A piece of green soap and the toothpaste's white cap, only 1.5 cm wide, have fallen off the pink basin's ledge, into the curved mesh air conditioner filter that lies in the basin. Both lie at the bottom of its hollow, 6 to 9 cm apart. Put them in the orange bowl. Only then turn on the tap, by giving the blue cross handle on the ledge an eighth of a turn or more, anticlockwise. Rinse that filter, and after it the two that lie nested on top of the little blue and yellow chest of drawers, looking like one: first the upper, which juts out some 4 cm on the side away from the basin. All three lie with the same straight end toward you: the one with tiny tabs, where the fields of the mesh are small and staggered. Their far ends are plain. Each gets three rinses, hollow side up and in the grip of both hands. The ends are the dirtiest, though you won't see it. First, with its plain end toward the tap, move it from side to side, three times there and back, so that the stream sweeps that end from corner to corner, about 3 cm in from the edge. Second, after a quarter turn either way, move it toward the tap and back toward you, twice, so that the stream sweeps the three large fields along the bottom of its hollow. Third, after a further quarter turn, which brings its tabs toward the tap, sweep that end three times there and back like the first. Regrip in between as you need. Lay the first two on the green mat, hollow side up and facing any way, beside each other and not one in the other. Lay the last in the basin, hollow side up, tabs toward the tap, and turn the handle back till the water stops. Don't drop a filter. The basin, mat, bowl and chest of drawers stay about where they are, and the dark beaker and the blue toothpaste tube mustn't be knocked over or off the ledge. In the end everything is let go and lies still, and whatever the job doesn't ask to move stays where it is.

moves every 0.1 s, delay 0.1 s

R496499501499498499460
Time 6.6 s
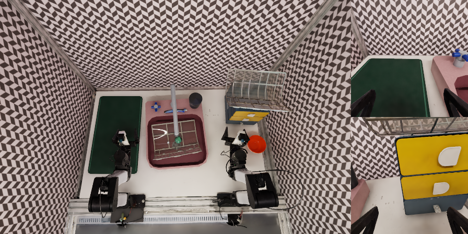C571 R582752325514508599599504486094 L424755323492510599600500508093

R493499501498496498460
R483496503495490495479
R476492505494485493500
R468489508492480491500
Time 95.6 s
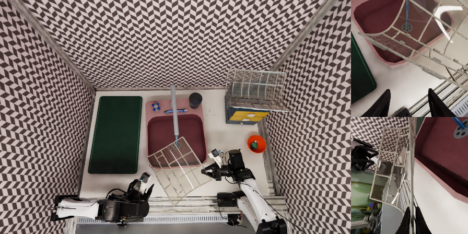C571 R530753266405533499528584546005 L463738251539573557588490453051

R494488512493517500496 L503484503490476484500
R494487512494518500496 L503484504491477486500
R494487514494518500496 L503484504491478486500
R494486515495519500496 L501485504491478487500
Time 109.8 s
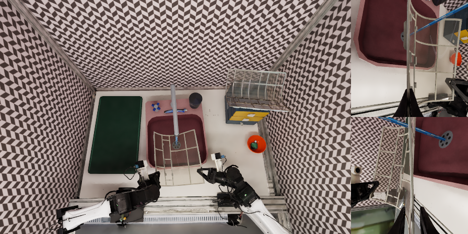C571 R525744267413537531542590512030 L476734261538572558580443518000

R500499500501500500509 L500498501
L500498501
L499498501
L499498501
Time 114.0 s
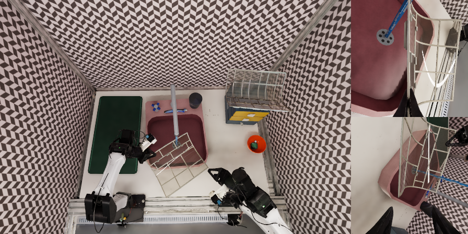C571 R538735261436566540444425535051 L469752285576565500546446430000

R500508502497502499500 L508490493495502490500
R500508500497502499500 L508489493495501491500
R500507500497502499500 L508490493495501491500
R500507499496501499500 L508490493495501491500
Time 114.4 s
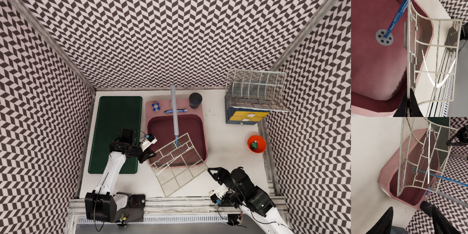C571 R538736262437566540444425535051 L469752285576565499545446429000

R500506500497501500500 L507490494495501491500
R500505500 L506491495496501492500
R500503499 L505493497497501494500
L503495499499500496500
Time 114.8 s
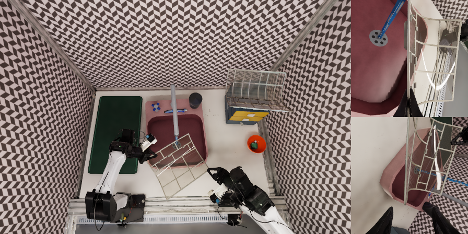C571 R538738262438568539443426537051 L470751283579561495542440431000

L501497500
hold
hold
hold
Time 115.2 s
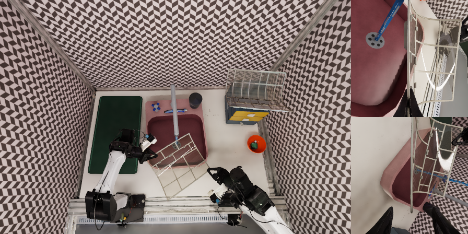C571 R538738262437568539444426537051 L471749283581558495540439432000

hold
R492508506500501500500
R484517512501502500500
R482521515
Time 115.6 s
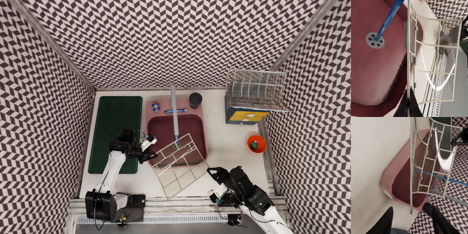C571 R537739262437567538444426538051 L471749283581558495540439432000

R483518516502503500500
R489505515504504502500
R493497510504503502500
R497495507504503502500
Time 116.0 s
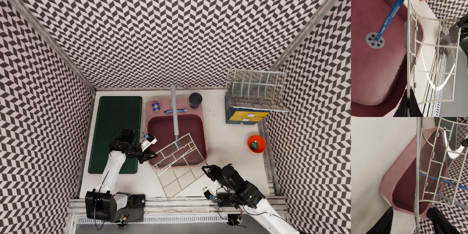C571 R532745265438569538443427539051 L471749283581558495540439432000

R499497505503502501500
R500498503502502500460
R501499502502501500460
R501500501501501499467
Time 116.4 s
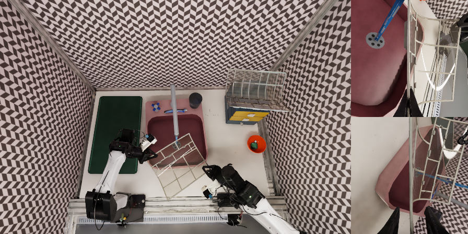C571 R532744266437567540445426539022 L471749283581558495540439432000

R501500501501501500488
hold
hold
hold
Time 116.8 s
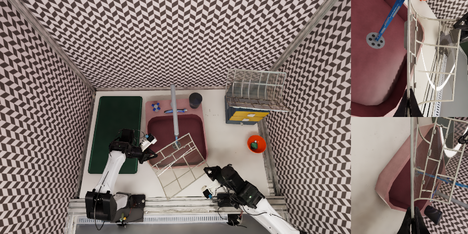C571 R532745266438567540445426538002 L471749283581558495540439432000

hold
L500501499500500501540
L500501500500500501540
L500501500500500501537
R499498500 L500501500500500501512
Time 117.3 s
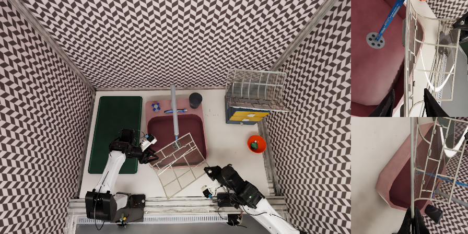C571 R532745267439567541445426539002 L471749283581558495540439432042

R499498499 L500501500500500501506
R499498499
R499498500
R499498500
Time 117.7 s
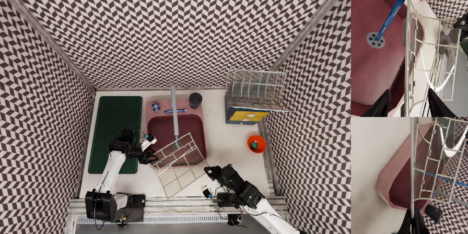C571 R532745267439567541445426539002 L471750283581559495540439432051

R499499500 L494493502
R498499499 L488486505
R498499499 L481476506502501501500
L476470506504501502500
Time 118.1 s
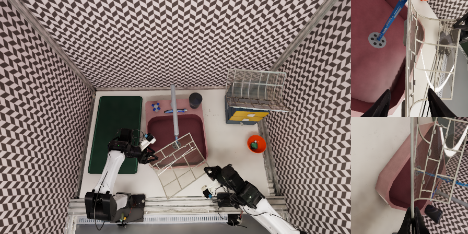C571 R532745267438567541445426539002 L469747284581559497541440431051

L484478494508503506500
R499499500 L492486483512504509500
R498499500499502500499 L499490476516505511500
R498498499498503500499 L501490475520504512500
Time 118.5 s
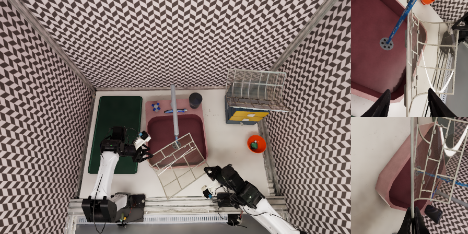C571 R532745266438567541445426539002 L464740285577563504544451425051

R497498500497506501499 L501492480521503513500
R499497502497508501499 L500496485521502513500
R499495503497511501499 L501499486520501513500
R499494504497513501499 L501501486521500513500
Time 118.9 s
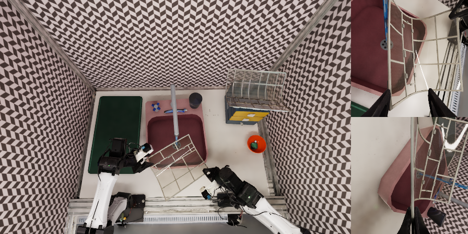C571 R530746265439569539446428543002 L465735276570570516544475413051

R498493504497514502499 L502505482521499514500
R499493505497515502499 L503507481522498513500
R499493505496516502499 L503509481523497513500
R498493506496516502499 L502509483523495513500
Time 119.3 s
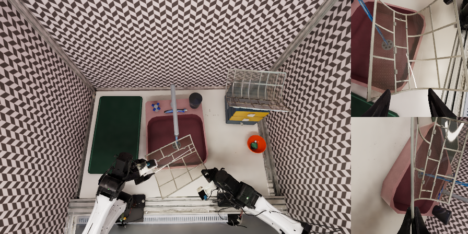C571 R528746264442570541451429551002 L467736265563573528539501408051

R498494506496516502499 L502507486524493513500
R499495505496516501499 L501506489525491512500
R498495505497516502499 L500506496525488511500
R497495505497516502499 L499505501526485510500
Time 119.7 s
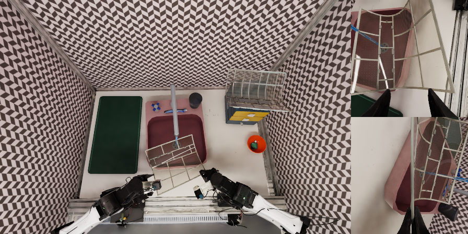C571 R526746263445572543457432560002 L471739251559572537526527407051

R497496505497516502499 L498504506528483508500
R497495506497516502499 L498505508529483508500
R497494506497515502499 L497507508530484509500
R498494506498514502499 L498504508529486507500
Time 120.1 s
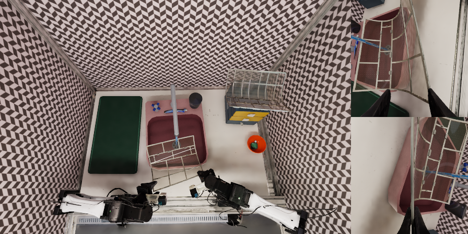C571 R523747263450574544464436568002 L473743245552568552520550416051

R500493506499511501499 L497499509523488503500
R502493506500510501499 L498498510520490501500
R502494506501508500499 L499498510518493500500
R503495505501507500499 L501500507517496501500
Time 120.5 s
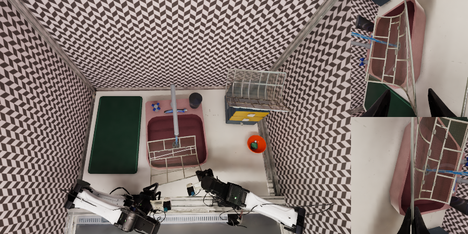C571 R522747263452575545471438572002 L474745245542560568521567429051

R503495505501506499499 L501499506514497501500
R503495505502505499499 L501498509511497500500
R503494505502504499499 L502498511509498499500
R504494505502504499499 L502499512507499499500
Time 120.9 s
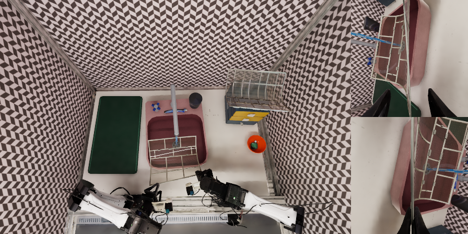C571 R521747263453576546473438574002 L475747245540555574520573435051

R504494505502504499499 L504499512507499499500
R503495504502503500499 L504498510506499500500
R503498503 L504497507506500500500
R502500501 L503496505506500500500
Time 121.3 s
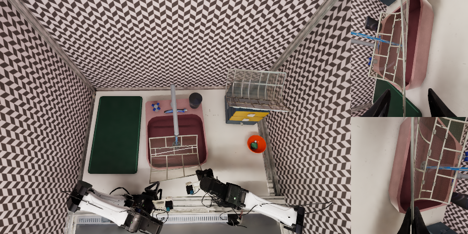C571 R522745264455575548475437574002 L476748247539553575521574436051

L501496505506500500500
L500496505506499500500
L500496505505499500500
L500497505505499500500
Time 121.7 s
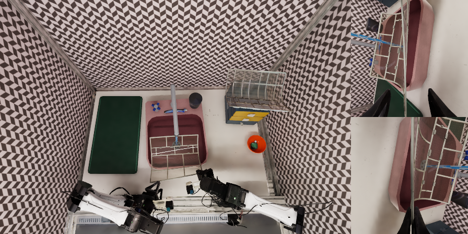C571 R522746265455575549475437574002 L476747247540552576521575437051

L500498503503499500500
L500499502
hold
hold
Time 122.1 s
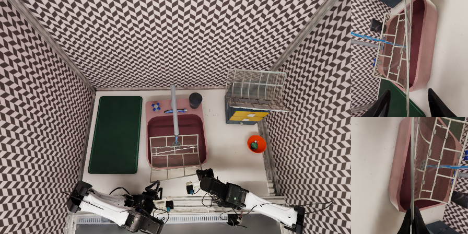C571 R522745265455575549476437574002 L476747248539549578521577440051

hold
hold
L505507511
L510513523
L512516525
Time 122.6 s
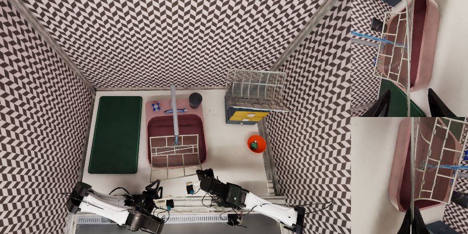C571 R522745265455575549476437574002 L475748251537549579522578442051

L519512517499505498500
L522505504499508498500
L519502498498508497500
L515499494497507497500
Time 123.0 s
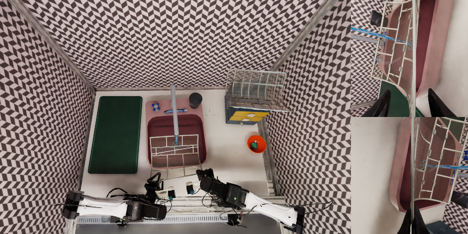C571 R522745265455575549476437574002 L477752259534548581523579443051

L510501495497505498500
L507501496497504498460
L505502496497503498460
L504502496497502498468
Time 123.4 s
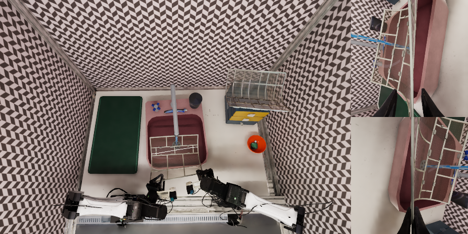C571 R522745265455575549476437574002 L479752258537548579521579442022

L503501497498501499488
L502500499
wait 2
R488501499500498499499 L491499494500498499496
R476501497500496500499 L479499489500496499496
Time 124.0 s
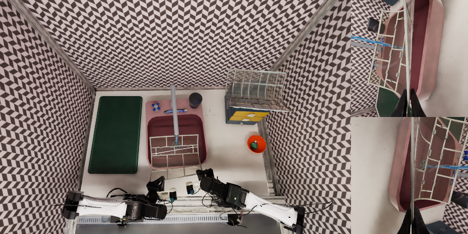C571 R522745265455575549476437574002 L479752257539549578521578441005

R463500496500493500499 L465498486500492499496
R454495497501492502499 L457495485501490499496
R457492499502493502499 L460491489502490500496
R460492500503493502499 L462487491503490499496
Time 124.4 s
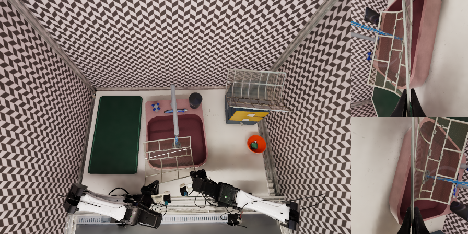C571 R512747262453577544469440574002 L470755252535552578525575439005

R460490502503493503499 L463486493504490500496
R484491506504498503499 L485486504504495499496
R509490510504503503499 L508485516505500499496
R530490512504507503499 L529485524505505500496
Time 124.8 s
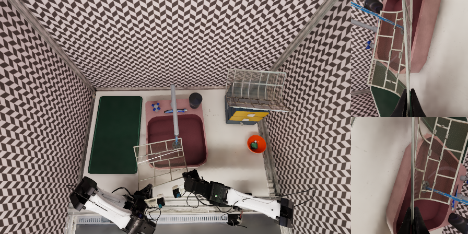C571 R505748261451577541465440572002 L464755249530552580529574440005

R528493508502507502499 L528487519505507501496
R534496503501507501499 L534490515506509502496
R540500500500508500499 L539494513505510501496
R547503499499510499499 L545497513504511501496
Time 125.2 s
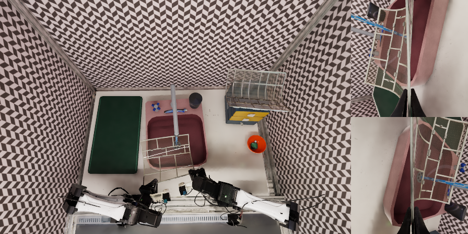C571 R514745265452574547471436571002 L472752255533551579527575440005

R537503498498508499499 L536497510503510501496
R537502495498507499499 L537497507503510501496
R539503494498508499499 L539498506503510501496
R546504491498509499499 L545498505503511501496
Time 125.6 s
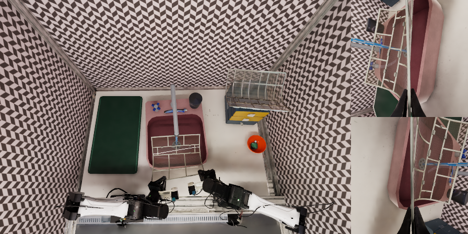C571 R526744264455573552477435572002 L483752258540550577521576439005

R537504492497508499499 L537496504502509499496
R536502490497508500499 L536496502502509501496
R537502489497509500499 L537495500502509501496
R544502486498511500499 L543494499502510501497
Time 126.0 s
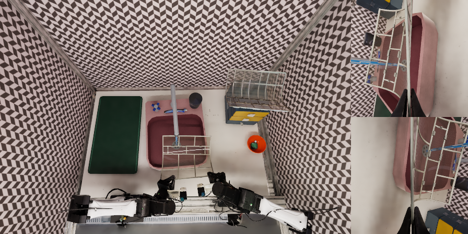C571 R538745262460574554481435574002 L495753259546550574517576438005

R536503488498510500499 L536495499502509501497
R508502498498505500499 L508496500501503501497
R481501507498500500499 L482497501501498501497
R463500512498495501499 L464496502501494501496
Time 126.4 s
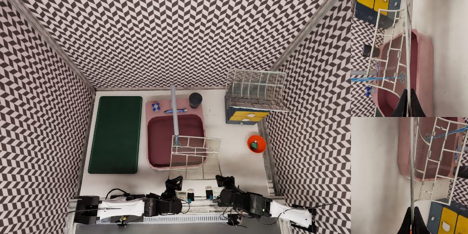C571 R546745259462574556486436575002 L503753258550550571513576437005

R464499512499495501499 L466496503502494501496
R462498511500493501499 L463495502503492501496
R461498509501493501499 L462495499503492501496
R454497509500491500499 L456496497503490501496
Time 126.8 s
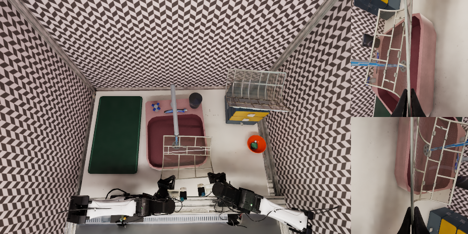C571 R535745262459574553482437575002 L492753258546551573516576437005

R463497507501493500499 L465495498503492501496
R462497505501493500499 L464495495503491501496
R460497503501492501499 L462495493503491501496
R454496503501492501499 L456495491504490501496
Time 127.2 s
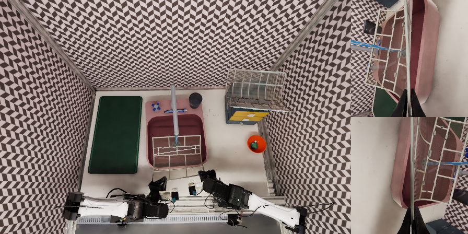C571 R524746263455575549476437574002 L481753256540552576521575438005

R462495503501494501499 L464493494504492501496
R462494501502494502499 L463492492504492501496
R459494499502493502499 L462489489505491501496
R453492497503492502499 L456487487505490501496
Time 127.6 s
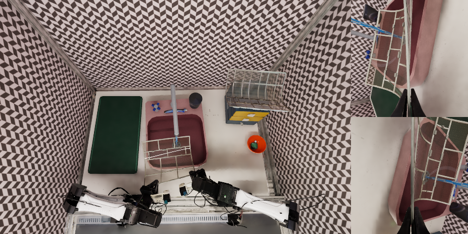C571 R512747263453577543469439573002 L470755252534553578526574438005

R462492500503495503499 L464486493506491500496
R489490507504500503499 L489484508506496500496
R515489511504505504499 L513482520506502500496
R532490512503508503499 L531483525506507501496
